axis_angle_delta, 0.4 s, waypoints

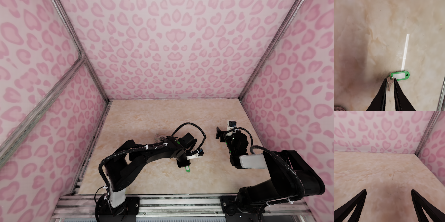R 385 -309 97, 95 -7 -29, -5 -100 6, 91. L 198 -47 28, -5 -35 -94, -99 -13 10, 15. Camera -49 60 800, 64 0 -77, -1 -100 -1

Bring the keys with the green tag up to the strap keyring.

right position: 0.0 0.0 0.0
left position: -0.1 0.1 0.0; rotation: -0.88 -0.47 -0.10 0.3; gripper: 0.9
